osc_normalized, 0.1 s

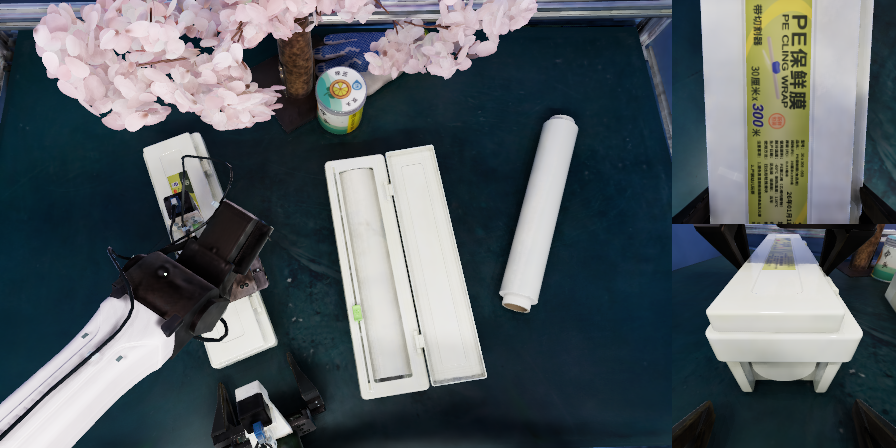R 163 111 29, 89 34 -29, 36 -93 2, 96. L 305 165 76, 34 13 -93, 35 -94 0, 86. Camera 151 3 769, 30 -1 -95, -3 -100 0

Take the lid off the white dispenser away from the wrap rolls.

[0.033, 0.016, -0.002, -0.001, -0.009, 0.000, -1.00, 0.000, 0.000, 0.000, 0.000, 0.000, 0.000, 0.06]
